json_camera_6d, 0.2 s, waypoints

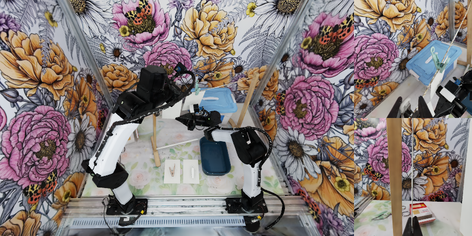R 5 2 801, -98 -11 -16, -1 -79 61, 1. L -2 -128 605, 46 -41 79, 75 66 -9, 20. Camera 882, 0 -65 -76
{"right": {"position": [0.005, 0.002, 0.801], "rotation": [0.195, -0.605, -0.772, -0.014, -0.789, 0.614], "gripper": 0.001}, "left": {"position": [-0.002, -0.128, 0.605], "rotation": [0.486, -0.629, -0.607, 0.746, 0.660, -0.087], "gripper": 0.020}}

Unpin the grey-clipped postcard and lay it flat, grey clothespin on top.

{"right": {"position": [0.005, 0.002, 0.800], "rotation": [0.196, -0.606, -0.771, -0.015, -0.788, 0.616], "gripper": 0.000}, "left": {"position": [-0.004, -0.132, 0.601], "rotation": [0.460, -0.639, -0.616, 0.768, 0.635, -0.086], "gripper": 0.009}}
